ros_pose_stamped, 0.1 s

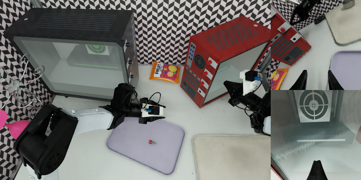R 489 -322 152, 86 51 -11, 51 -86 -2, 0. L 369 -46 119, 13 -94 -33, -87 5 -48, 38. Camera 2 -2 725, 62 9 -78, 5 -100 -8
right_pose: {position: {x: 0.4894, y: -0.3216, z: 0.1520}, orientation: {x: -0.720, y: -0.190, z: -0.642, w: 0.183}}
right_gripper: {position: 0.0000}
left_pose: {position: {x: 0.3686, y: -0.0465, z: 0.1188}, orientation: {x: 0.450, y: -0.680, z: 0.521, w: 0.252}}
left_gripper: {position: 0.0384}

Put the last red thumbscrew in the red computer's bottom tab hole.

right_pose: {position: {x: 0.4893, y: -0.3215, z: 0.1520}, orientation: {x: -0.720, y: -0.189, z: -0.643, w: 0.182}}
left_pose: {position: {x: 0.3334, y: -0.0142, z: 0.1088}, orientation: {x: 0.474, y: -0.688, z: 0.457, w: 0.304}}
left_gripper: {position: 0.0379}
